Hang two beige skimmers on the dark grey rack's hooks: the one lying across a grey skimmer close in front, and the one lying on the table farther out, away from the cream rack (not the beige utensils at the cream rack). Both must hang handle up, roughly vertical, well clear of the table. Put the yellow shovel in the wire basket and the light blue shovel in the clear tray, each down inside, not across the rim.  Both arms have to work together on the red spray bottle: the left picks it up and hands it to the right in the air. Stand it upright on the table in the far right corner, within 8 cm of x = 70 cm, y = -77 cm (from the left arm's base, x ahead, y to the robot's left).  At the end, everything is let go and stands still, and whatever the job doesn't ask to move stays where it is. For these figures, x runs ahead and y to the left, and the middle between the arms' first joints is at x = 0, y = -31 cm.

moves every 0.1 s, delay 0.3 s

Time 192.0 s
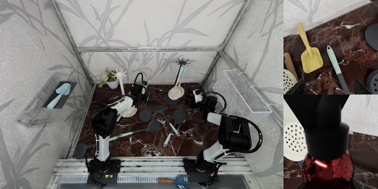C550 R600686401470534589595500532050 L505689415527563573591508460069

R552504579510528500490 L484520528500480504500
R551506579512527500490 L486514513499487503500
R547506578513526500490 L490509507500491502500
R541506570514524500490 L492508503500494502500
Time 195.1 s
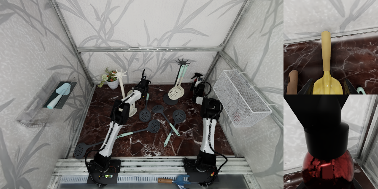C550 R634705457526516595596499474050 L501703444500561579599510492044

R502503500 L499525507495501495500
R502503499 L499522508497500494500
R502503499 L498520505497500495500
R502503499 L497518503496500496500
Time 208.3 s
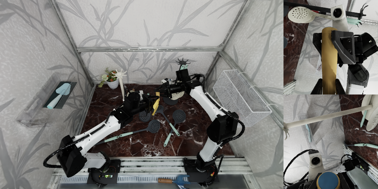C550 R522642372405533501532593482024 L526637358582517555506402521018

hold
hold
hold
hold
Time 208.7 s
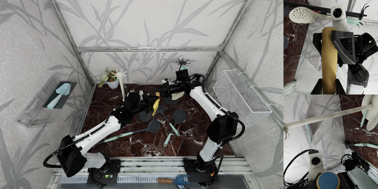C550 R522642372405532501531593481024 L526638358582518555507402521018

hold
hold
hold
hold
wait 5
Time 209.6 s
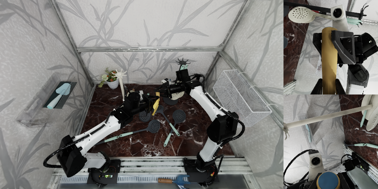C550 R522642372405533501532593481024 L526637358582517555506402521018

L500500500500500500526
L500500500500500500526
L500500500500500500522
L499502500
L499504500
L499504500
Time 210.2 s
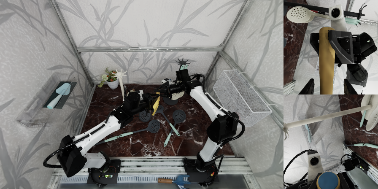C550 R522642372406533501532593481024 L526636358582516555506402520043

R502498501 L496503500
R504498501 L494503499
R513495501 L486502492
R521493501 L478500485
R535488500504503499490 L468499478
R545485500507504497490 L462501473
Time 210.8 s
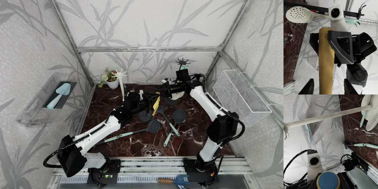C550 R522641372406533501533593482024 L526636358582516555505402520043

R554479496515508493490 L468507476497501503500
R558470493523511489490 L476513481496501504500
R564463490531515485490 L488519489495502504500
R567459492535518482490 L495524495495502505500
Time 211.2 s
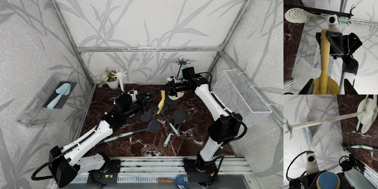C550 R535638375407536509535593487024 L515630351581511557502401517043

R571459496536520480490 L498523498495502505500
R573460500535522479490 L499519498496501504500
R575461502532524479490 L498516499497501504500
R575460502531525479490 L498515499497501503500
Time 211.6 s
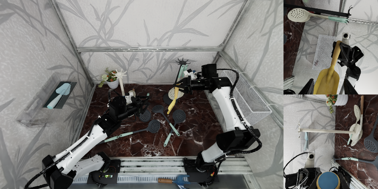C550 R555623371417540538547587511024 L512630348582512556503402518043

R576457502530526480490 L499513499498501503500
R576453502530526480490 L499508499
R577450502529527479490 L500502499
R578448502528528479490
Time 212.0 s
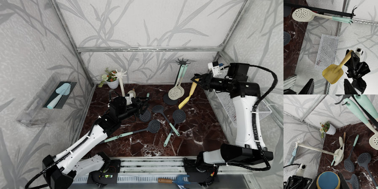C550 R579610370439537570567571522024 L512634348582516555505402521043

R579448500527529478490
R580448499526530477490
R582449497525531476490
R583448496524532475490
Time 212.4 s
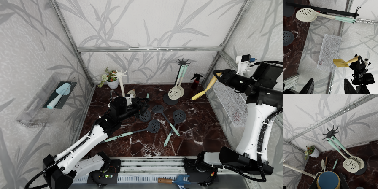C550 R603596369468524592585551516024 L512635348582517555506402521043

R586454494521534474490
R587459493519535473490
R583471494514533475490
R579484496510530478490
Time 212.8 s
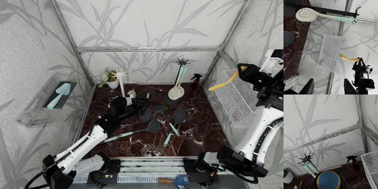C550 R627583367502507600596529496024 L512634348582517555506402521043

R564495500506524485490
R550500500504518489490
R532499500503512492490
R522498499503508495490
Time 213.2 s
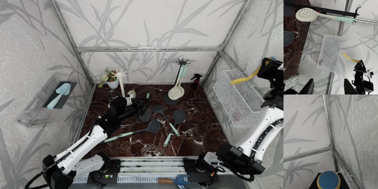C550 R647577365529494595595510471024 L512634348582517555506402521043

R516498500502506497490
R515501501502505498490
R515502501501505499490
R514502501501505499490
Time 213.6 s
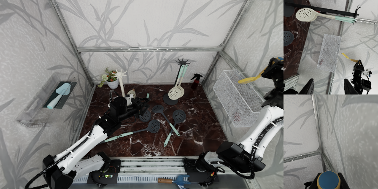C550 R651576364535490593594505466024 L512634348582517555506402521043

R512503502501504499490
R509503502
R506502501
R502500500
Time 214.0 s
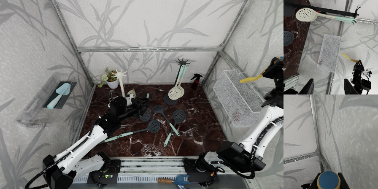C550 R654576364538489592593504463024 L512634348582517555506402521043

hold
R498499500
R498500500
R498500500
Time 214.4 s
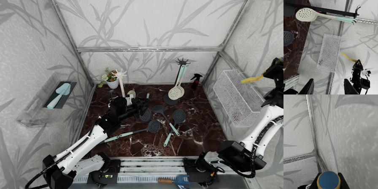C550 R656577365539489591592504461024 L512634348582517555506402521043

R498500500
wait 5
R498506499
R497512498498499500490
R495521501496499500490
R493524503496499499490
R493530509492499498490
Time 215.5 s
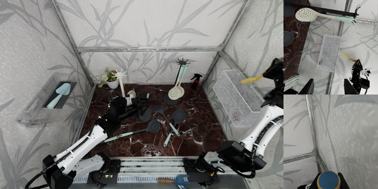C550 R656580365539491591592505461024 L512634348582517555506402520043

R494535516489499498490
R496539524485500497490
R500548529481501498490
R504555532477501500490
